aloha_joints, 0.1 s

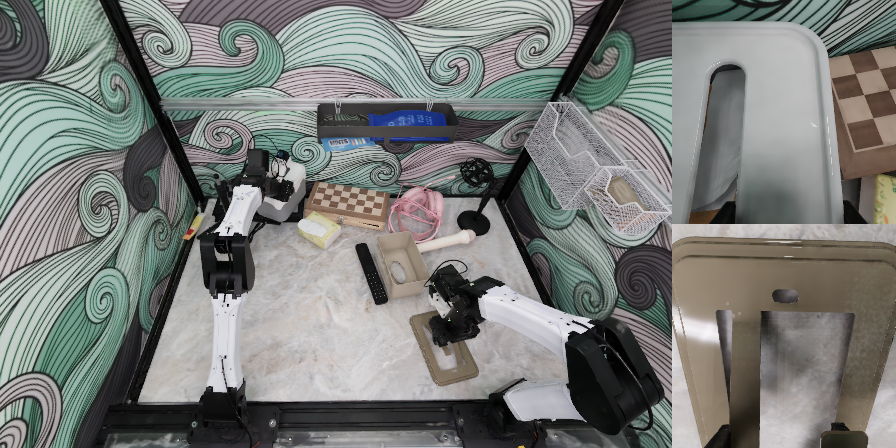R joints 25 80 41 -51 0 11, 188 -218 41, 2 1 -100, 24 -97 -1, 52. L joints -2 144 137 -38 14 17, 650 235 146, 68 -28 -68, -41 -91 -4, 51. Camera -137 75 878, 65 -1 -76, -1 -100 0
[-0.042, 2.513, 2.395, -0.662, 0.251, 0.299, 0.55, 0.429, 1.389, 0.724, -0.890, -0.003, 0.185, 0.56]

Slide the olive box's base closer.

[-0.042, 2.539, 2.399, -0.684, 0.281, 0.294, 0.11, 0.425, 1.365, 0.782, -0.997, -0.003, 0.192, 0.48]
